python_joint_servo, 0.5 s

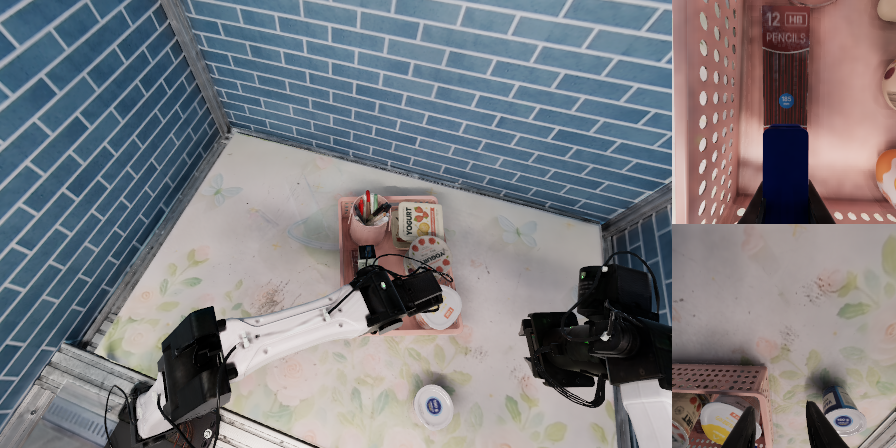R joints 2 94 88 -76 0 71, 322 -297 178, 14 1 -99, -93 -34 -13, 36. L joints -49 127 109 -64 -17 -73, 337 -15 79, 31 10 -95, 40 -91 4, 24. Camera 153 -2 752, 45 15 -88, 32 -95 0
right.servo_j([0.033, 1.634, 1.544, -1.333, -0.004, 1.240])
right.gripper.move(0.036)
left.servo_j([-0.858, 2.212, 1.899, -1.121, -0.303, -1.270])
left.gripper.move(0.024)

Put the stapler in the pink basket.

left.servo_j([-0.859, 2.251, 1.912, -1.124, -0.315, -1.280])
left.gripper.move(0.000)
